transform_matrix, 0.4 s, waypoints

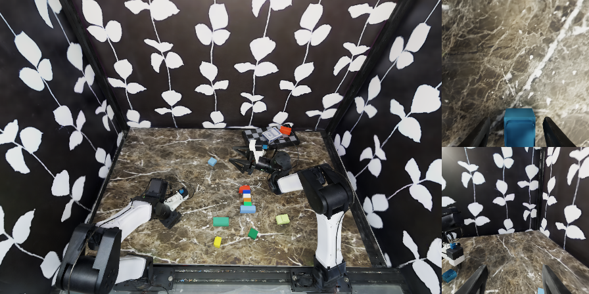R 403 -7 213, 25 95 16, 97 -26 -2, 59. L 227 237 28, 25 -23 -94, -69 -73 0, 58. Camera -125 52 898, 64 -1 -77, 0 -100 1
right matrix: -0.027 0.967 0.254 0.403 -0.162 -0.255 0.953 -0.007 0.986 -0.015 0.163 0.213; gripper: 0.059
left matrix: 0.682 -0.687 0.252 0.227 -0.646 -0.727 -0.234 0.237 0.343 -0.003 -0.939 0.028; gripper: 0.058

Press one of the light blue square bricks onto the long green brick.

right matrix: -0.028 0.966 0.256 0.403 -0.162 -0.257 0.953 -0.008 0.986 -0.015 0.164 0.213; gripper: 0.060
left matrix: 0.695 -0.680 0.232 0.221 -0.640 -0.733 -0.231 0.237 0.327 0.012 -0.945 0.017; gripper: 0.057
